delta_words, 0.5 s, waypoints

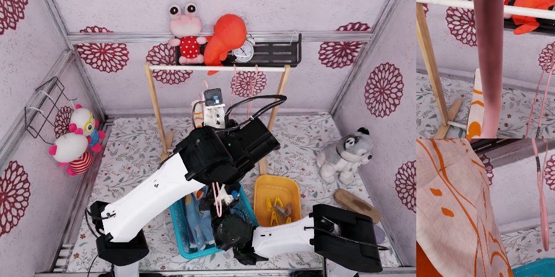R 13 633 374, -16 -10 98, 93 33 18, 6. L -1 432 410, -21 29 93, 97 0 22, 4. Camera 886, 0 77 64, 100 1 0

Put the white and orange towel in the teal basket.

R left 5 up 2 near 4 tipright 1 close 6 L right 0 close 4
